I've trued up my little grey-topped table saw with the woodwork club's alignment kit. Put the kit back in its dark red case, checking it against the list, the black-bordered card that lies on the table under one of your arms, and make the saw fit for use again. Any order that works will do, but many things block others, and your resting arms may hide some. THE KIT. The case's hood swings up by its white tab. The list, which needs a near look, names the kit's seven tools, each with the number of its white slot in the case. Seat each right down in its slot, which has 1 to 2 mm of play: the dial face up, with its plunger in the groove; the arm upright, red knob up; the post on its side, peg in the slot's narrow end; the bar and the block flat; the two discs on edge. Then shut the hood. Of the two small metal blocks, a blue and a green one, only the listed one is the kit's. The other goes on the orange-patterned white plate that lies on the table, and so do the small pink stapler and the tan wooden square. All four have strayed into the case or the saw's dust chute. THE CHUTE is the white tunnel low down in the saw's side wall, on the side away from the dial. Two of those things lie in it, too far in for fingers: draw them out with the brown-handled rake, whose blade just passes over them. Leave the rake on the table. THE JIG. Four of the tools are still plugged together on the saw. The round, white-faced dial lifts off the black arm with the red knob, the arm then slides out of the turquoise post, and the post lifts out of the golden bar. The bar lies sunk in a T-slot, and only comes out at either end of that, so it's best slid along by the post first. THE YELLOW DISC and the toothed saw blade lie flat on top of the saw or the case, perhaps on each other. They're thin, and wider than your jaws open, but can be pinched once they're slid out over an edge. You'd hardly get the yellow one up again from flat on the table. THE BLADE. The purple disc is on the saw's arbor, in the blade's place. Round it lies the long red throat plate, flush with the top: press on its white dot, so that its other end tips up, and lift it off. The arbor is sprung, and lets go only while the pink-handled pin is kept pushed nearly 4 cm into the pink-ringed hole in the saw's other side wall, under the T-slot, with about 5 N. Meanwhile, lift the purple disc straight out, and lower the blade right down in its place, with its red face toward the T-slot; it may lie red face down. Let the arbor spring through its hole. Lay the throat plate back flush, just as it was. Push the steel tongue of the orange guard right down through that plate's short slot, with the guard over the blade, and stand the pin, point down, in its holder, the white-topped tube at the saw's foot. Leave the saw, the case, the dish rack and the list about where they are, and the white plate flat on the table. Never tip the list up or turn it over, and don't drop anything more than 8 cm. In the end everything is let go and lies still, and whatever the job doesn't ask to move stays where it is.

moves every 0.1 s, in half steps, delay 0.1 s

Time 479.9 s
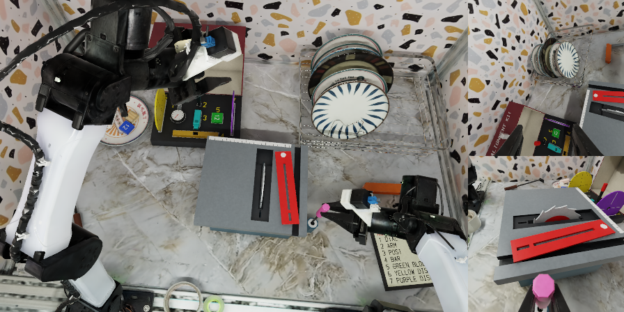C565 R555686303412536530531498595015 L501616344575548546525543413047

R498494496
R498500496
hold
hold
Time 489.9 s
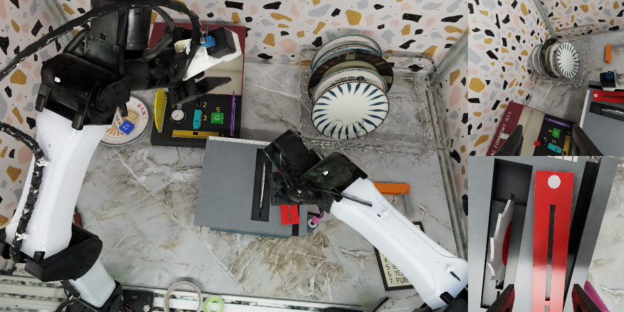C565 R536686314495596529600504506055 L501615344575548546526543413047

R510498523513504489500
R510498523511502489500
R510500519509502491500
R507498515507502493500
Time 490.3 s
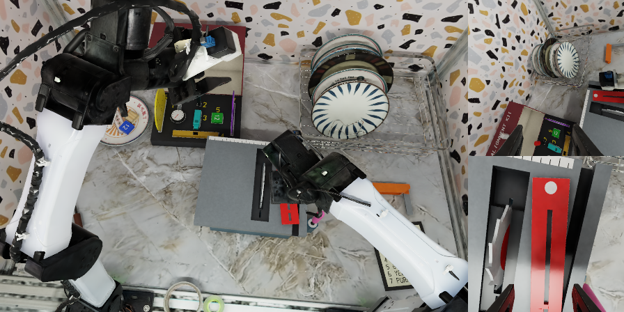C565 R537686316497595531600501505055 L501615344575548546526543413047

R505496510506500495500
R503496506
hold
hold
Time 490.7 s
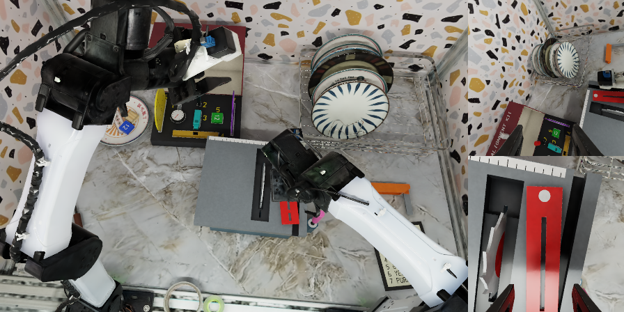C565 R538686317500594534600499504055 L501615344575548546526543413047

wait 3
R497510508502500502500
R492520517504500504500
R494530519
R501540514
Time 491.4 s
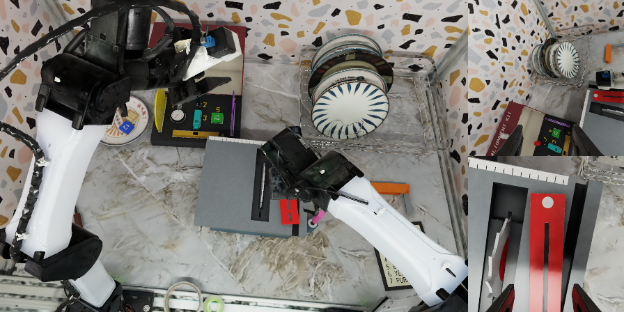C565 R536686319499593536600500504055 L501615344575548546526543413047

R511546505496500498500
R512544501494502497500
R512534499494502497500
R512526497494502499500
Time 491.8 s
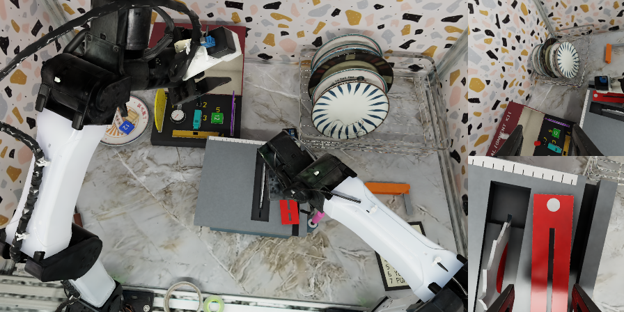C565 R536690320499593536600500505055 L501615344575548546526543413047

R512518497
R514518497
R512516495
R512516495
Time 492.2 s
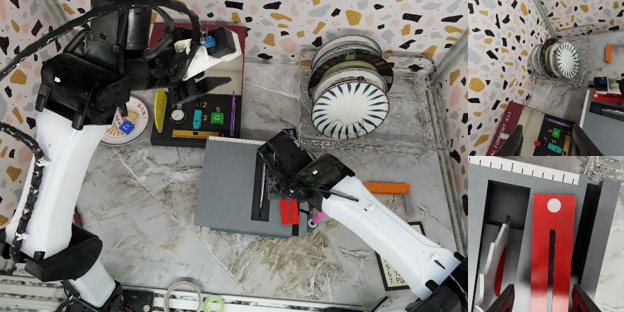C565 R536691320499593536600499505055 L501615344575548546526543413047

R509514493
R504508496
R502504498
hold
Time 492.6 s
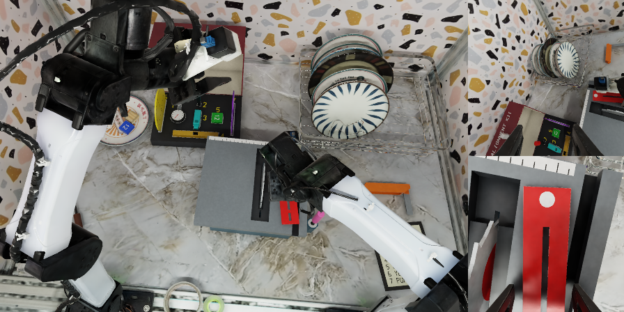C565 R537693320500594534600499504055 L501615344575548546526543413047

hold
R500498500500500500460
R500498500500500500460
R500498500500500500461
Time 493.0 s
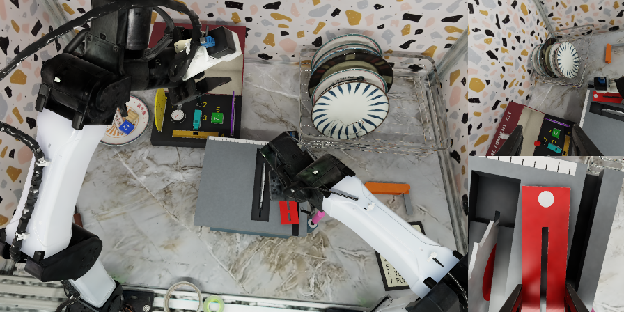C565 R537693320499594533600499504039 L501615344575548546526543413047

R500498500502500500461
R500498500502500498461
hold
hold
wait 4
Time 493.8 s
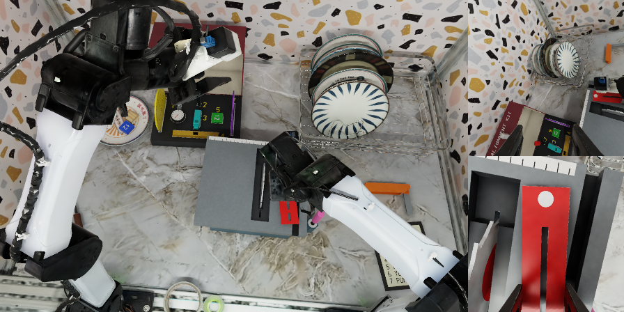C565 R537693320500594534600499504039 L501615344575548546526543413047

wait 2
R507486491496502498490
R515472485491500495490
R514456483491504495490
R509442485492506499490
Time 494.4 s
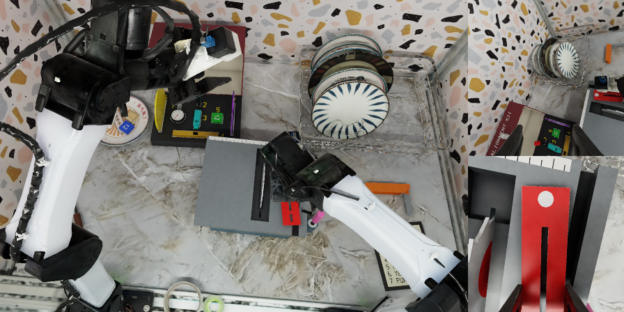C565 R538692319501595532600497504039 L501615344575548546526543413047

R495434484495520507490
R486430481495532512490
R453442492501534516490
R422456501506532518490
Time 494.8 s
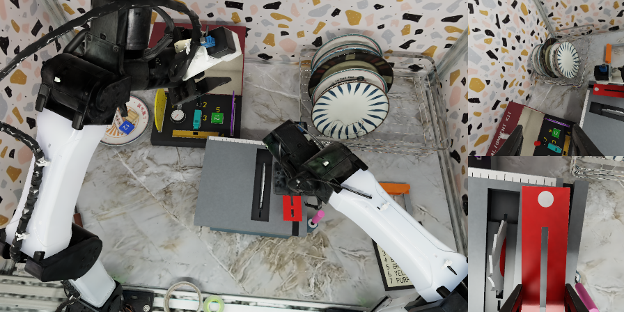C565 R537680319501594533600501495039 L501615344575548546526543413047

R415496514507516507490
R426526525506506499490
R458540520501500494490
R473534516499500494490
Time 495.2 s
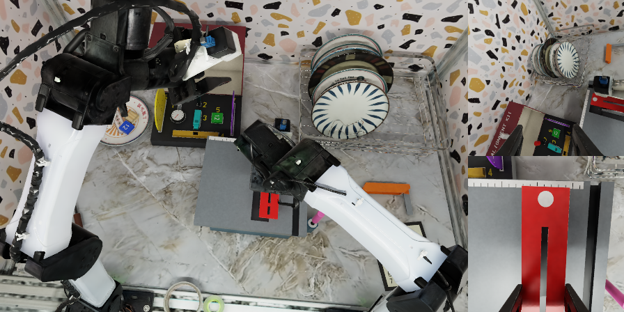C565 R526681320501594534599502490039 L501615344575548546526543413047

R483512512
R487500507
R486494505
R486494505
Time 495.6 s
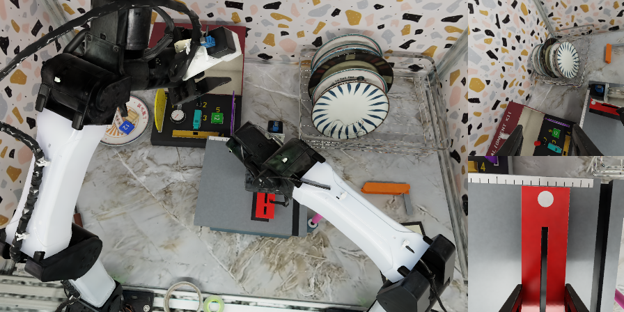C565 R525684321504594533600499490039 L501615344575548546526543413047

R486494505
R486494505
R486494505
R490496503
R496500502
R500500500
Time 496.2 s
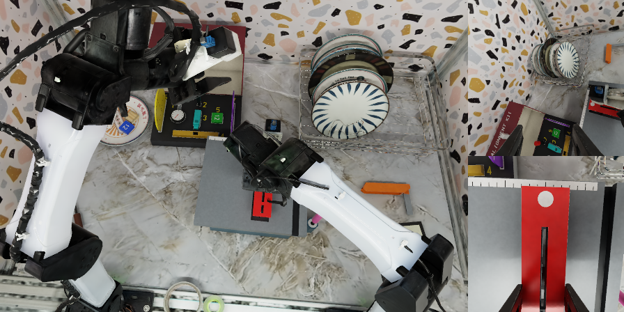C565 R523684321503594535600501490039 L501615344575548546526543413047

hold
hold
R502502500
R504502502
R504502502
R504502500
R504502500
R504502500
R504502500
R504502500
R504502498
R502502498
R502502498
R502502498
R502502498
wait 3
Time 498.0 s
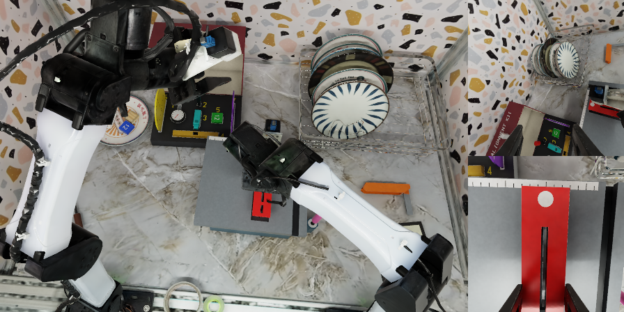C565 R523684321503594535599501490039 L501616344575548546526543413047

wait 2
R500504500
R500508500
R500510502498500498490
R498508502
R496508502
R496512502498500498490
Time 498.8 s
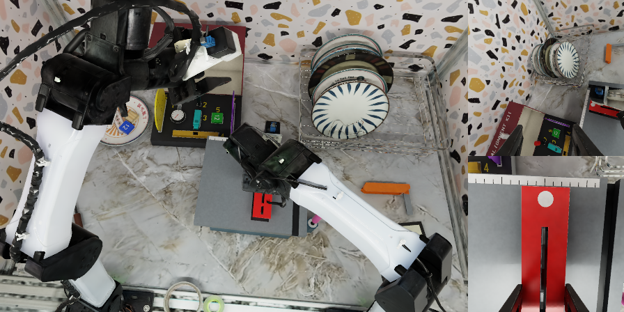C565 R524685321503594534599500490039 L501616344575548546526543413048

R496516504496500496490
R496518504496500496490
R496518502
R496512502
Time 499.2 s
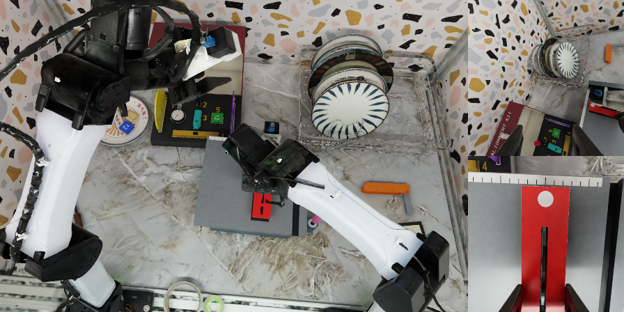C565 R523686321504594533599499490039 L501616344575548546526543413048

R498506502
R498506502
R498506502
R496506500
R496506500
R498506500
R498500502
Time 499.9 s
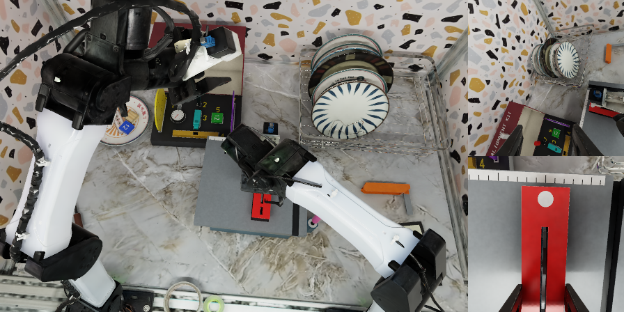C565 R523688321505594532599498490039 L501616344575548546526543413048

hold
hold
hold
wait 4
R494506505502500504490
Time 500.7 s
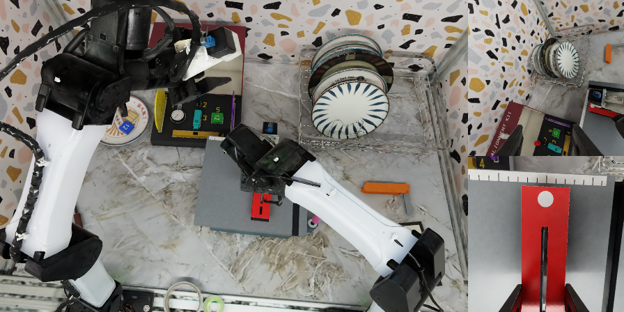C565 R523688322505594533599498490039 L501616344575548546526543413048

R489514509507500505490
R494526503504500504490
R501536494502498502490
R504524496
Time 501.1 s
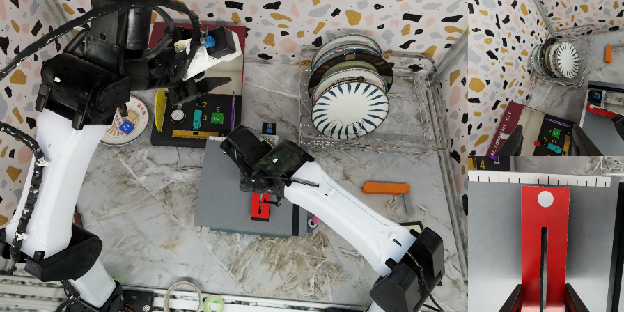C565 R523690322505594533599499490039 L501616344575548546526543413048

R504508496
R500494498
R502494496
R504494496
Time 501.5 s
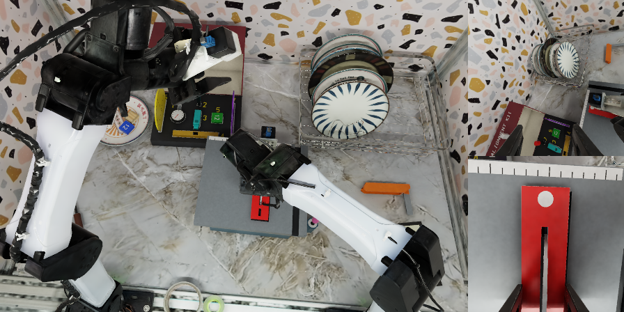C565 R523693322505594533600498490039 L501616344575548546526543413048

R504494496
R504492496
R502490496
R502494498
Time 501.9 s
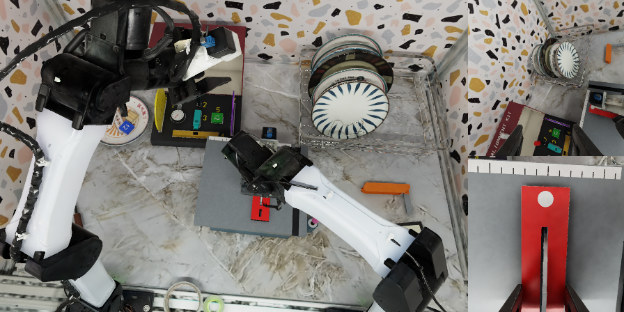C565 R523692322504594534600500491039 L501616344575548546526543413048

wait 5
R500504500
R500506502498502500490
R500508502
R500508502
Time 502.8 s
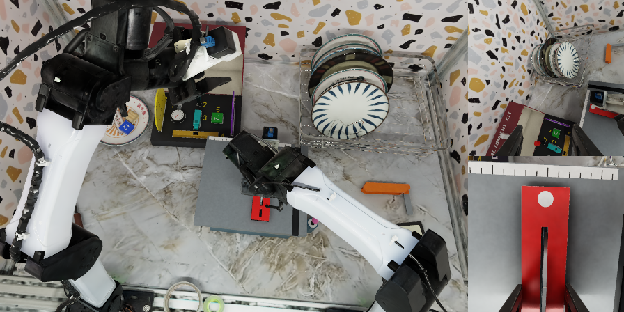C565 R523692321503594534600500491039 L501616344575548546526543413048

R500510500
R500510502
R500510500
R498508502
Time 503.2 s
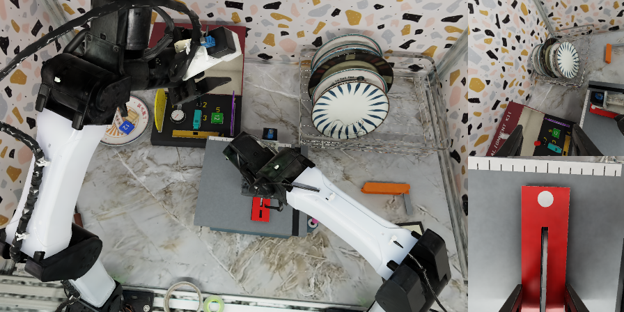C565 R523693321503594534600500491039 L501616344575548546526543413048

R500508502
R498504502
R498504502
R498504502
R498504502
R498504502
R498504502
R498504502
R498504502
R500504502
R498504502
R498504502
hold
R498504502500500498514
R498504502500500498508
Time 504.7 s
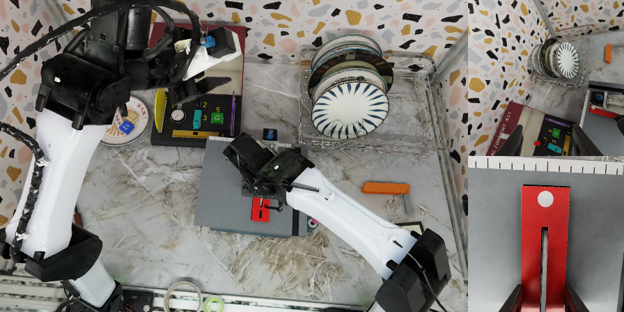C565 R523693321503594534600500491040 L501616344575548546526543413048

R498504502500500500507
R504504498
R506504495
R505504493
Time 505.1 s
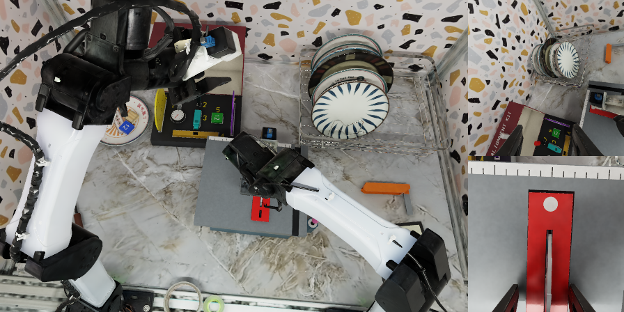C565 R522693322502594535600502491047 L501616344575548546526543413048

R505504493
R506504495
R505504493
R505504493
R506502495
R506502495
R504502496
R504502496
R504502496
R504502496
R504502496
R504502496
R504502496
R504502498
hold
R502500498498500498487
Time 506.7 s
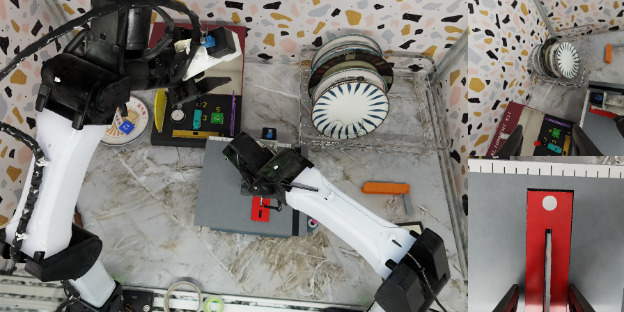C565 R523693322502594535600501491047 L501616344575548546526543413048

R502500498498500498487
R498500498498500500493
R496500500
R494500501
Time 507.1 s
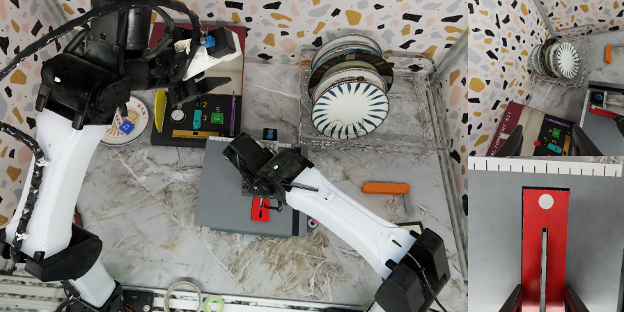C565 R523693321504594534600500490039 L501616344575548546526543413048

R494500501
R496500502500500502514
R496500500500500502508
R496500500
R492502503
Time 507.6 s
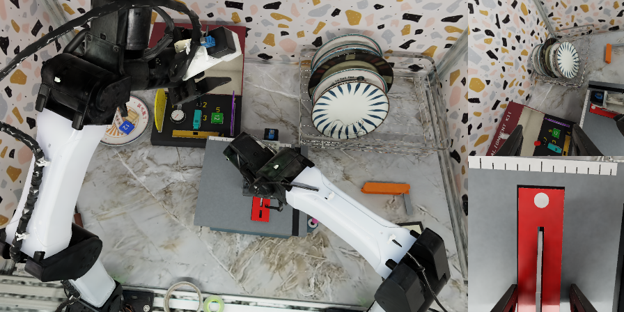C565 R524693321505594533599498490049 L501616344575548546526543413048

R494500503
R494500505
R494500505
R494500505
R494500505
R494500505
R494500505
R494500505
R496500504
R496500504
R498500504
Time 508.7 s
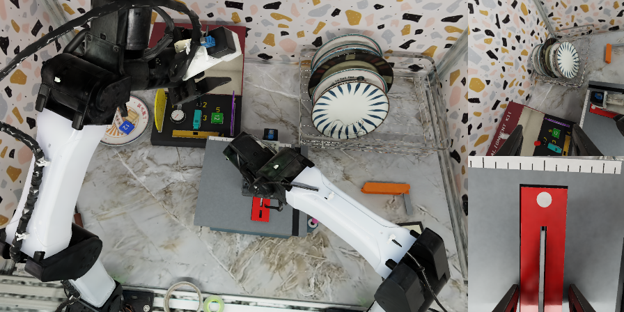C565 R524693321504594533600499490048 L501616344575548546526543413048

R498500502
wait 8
R498500502502500500487
R500500502500500500487
R502500500500500500493
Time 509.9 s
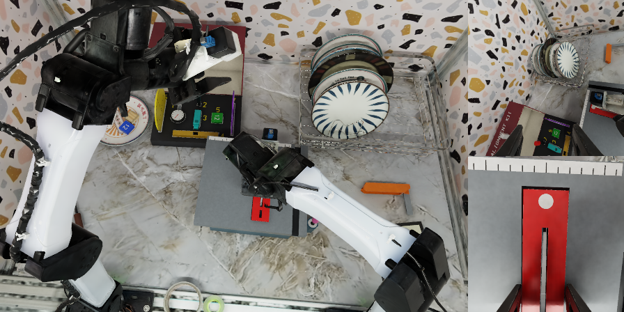C565 R523693322503594534600500490041 L501616344575548546526543413048

R502500500
hold
R500500498500500500495
R500500500500500500514
R502500500500500500508
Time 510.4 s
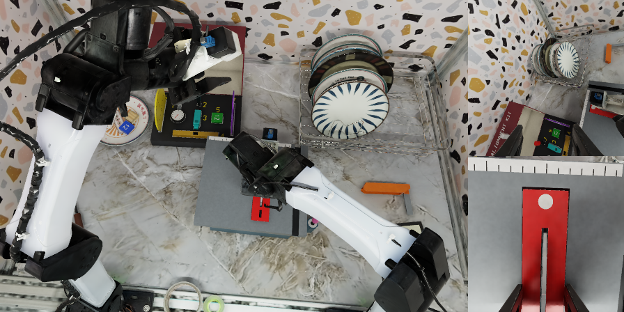C565 R523693322503594534600500490041 L501616344575548546526543413048

R504502500
R508502495
R507502493
R508502495
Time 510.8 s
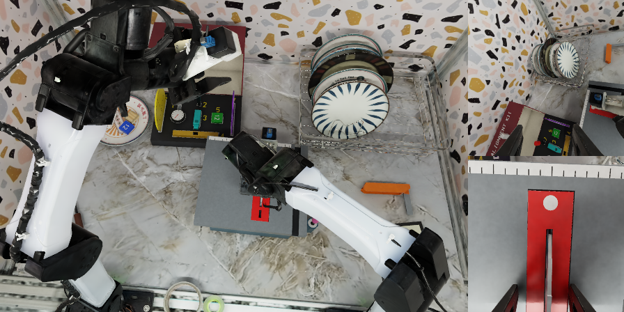C565 R522693322502594535600502490048 L501616344575548546526543413048

R508502495
R508502495
R508502495
R508502495
R508502495
R506502495
R506502495
R506502495
R506502495
R508502495
R508502495
R508502495
R506502495
R506502495
R515484485493500493500
R526468476489500487500
R520442480491498489500
R507418491496496496500
R521406506505490506500
R543406510507484511500
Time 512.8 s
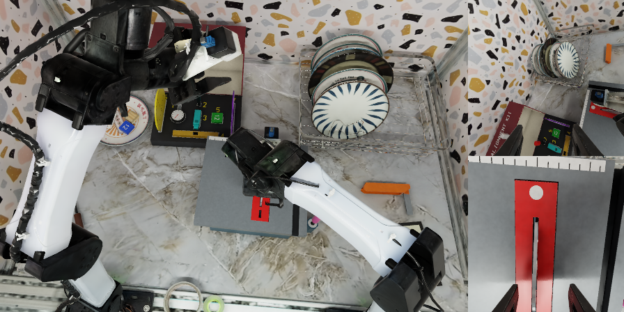C565 R525689319508595529599495491048 L501616344575548546526543413048

R591424510507482513500 L517496510506492497500
R625426511510482519500 L534492521510486495500
R643448505514480519489 L571508510511484493500
R637468508518478520489 L596514491511486489500
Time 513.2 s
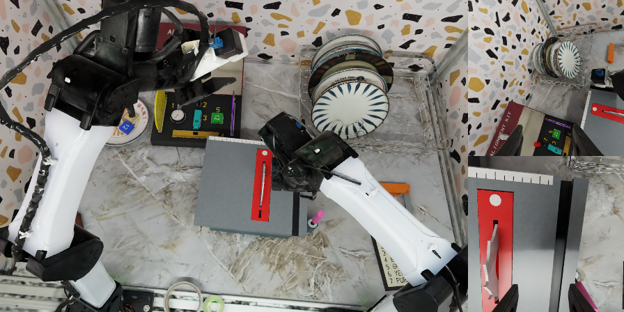C565 R542683320504596526600497494045 L505618345574548548527544414048

R627494508524474518494 L602526471509488489500
R622508515528472518500 L591518462509490487500
R618518521536472517500 L568512458509490487500
R617522529545470514500 L554508457509492487500
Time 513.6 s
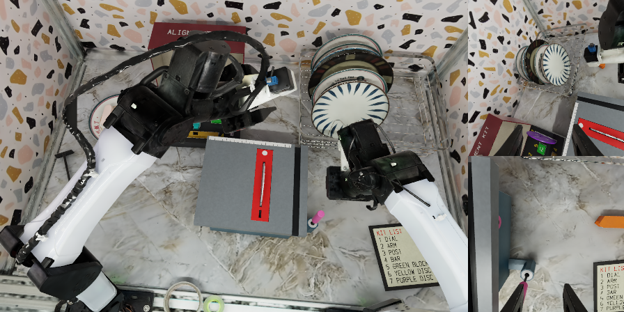C565 R569689316498597526600503496037 L523630337573551545525542413048

R620526533555470507500 L535504461505496491500
R622524539562468502500 L523502468503500494500
R632520540570472492500 L507490485505498493500
R640516539573476483500 L497484494505496493500
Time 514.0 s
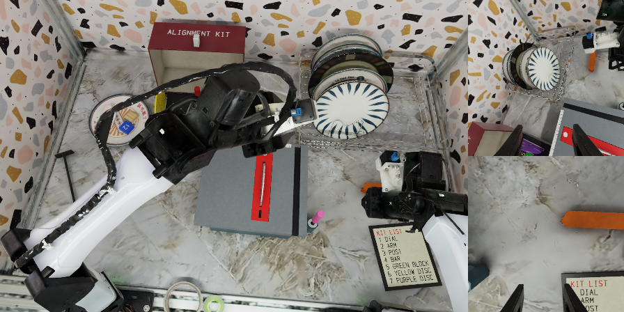C565 R592703312491593535600510499037 L531636330574552543523542412048

R636506536570482476500 L494476499505496491500
R632496536568486470500 L494470499505496491500
R618490537559490468500 L494472499505496491500
R610496534549496469500 L494474499505496493500
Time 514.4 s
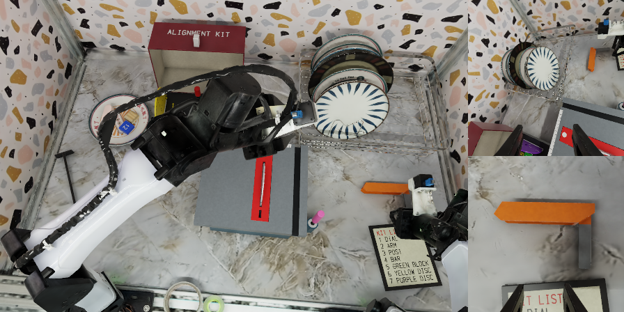C565 R613714308496585553600506498037 L531636330574551544523542412048

R573500531532498481500 L494476499505496493500
R545504530519498490500 L496486500504498496500
R527486534517496492500
R519474532517496492500 L502506502
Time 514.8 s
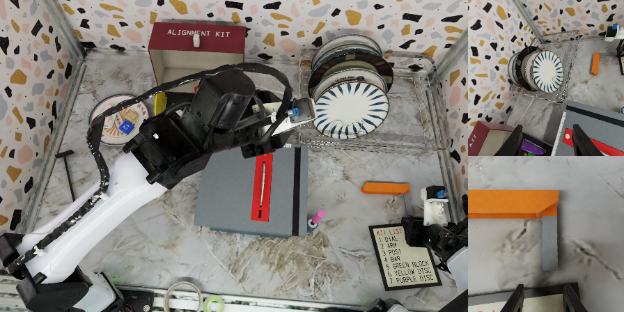C565 R622721307500582558600503495037 L530632330575548547526543414048

R517464531519496490500 L502508502
R515462531517496490500 L502506502
R515464529517496490500 L502506502
R515464527517496490500 L502506502
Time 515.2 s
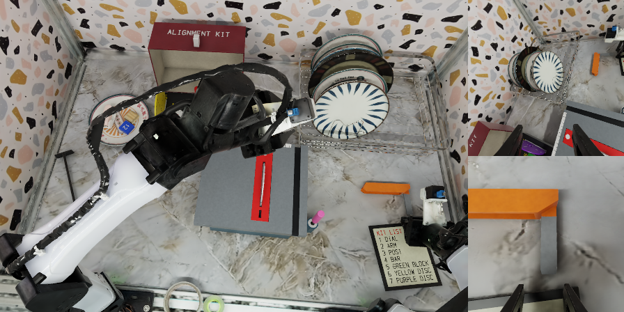C565 R623722307500581558600503495037 L530632330575547547526543414048

R516466525515496493500 L502506502
R512470521511498493500 L502506502
R509478515508498495500 L502506502
R509482511506500495500 L502506500
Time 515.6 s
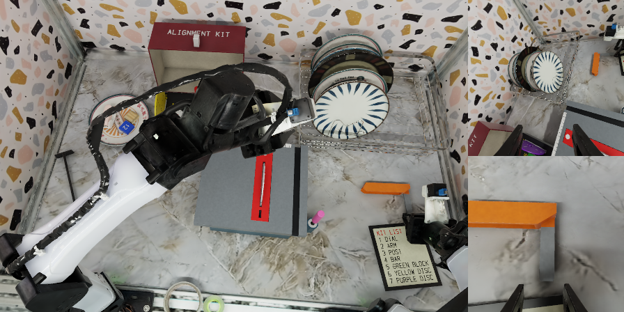C565 R623719310501578562600501497037 L530632330575547547526543414048

R509488507 L502506500
R504494504 L502506500
L502504502
hold
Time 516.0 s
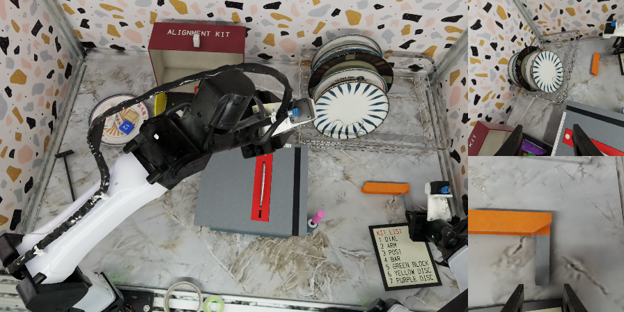C565 R624717311502577564600499497037 L530633330575548547526543414048

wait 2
R505508510502502498500
R510512521506504495500
R508522525504504496500
R500532522
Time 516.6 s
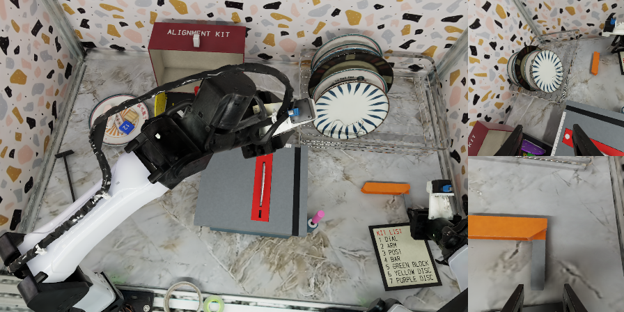C565 R626717313504575566600497497037 L530633330574548546526543414048

R491540511494502505500
R488544503490502505500
R488538497490502505500
R489530495492504505500 L500496498
